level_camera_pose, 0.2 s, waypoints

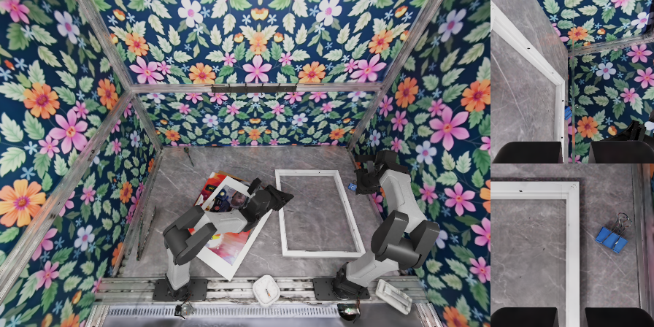R 478 764 439, 1 91 42, 100 0 -2, 0. L 187 753 419, 70 22 68, 30 -95 -1, 1. Camera 903, -1 78 63, 100 1 0
R620691360501591542600500498000 L547688355570522568530405499001

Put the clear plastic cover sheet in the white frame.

L544695354569524568532405501000
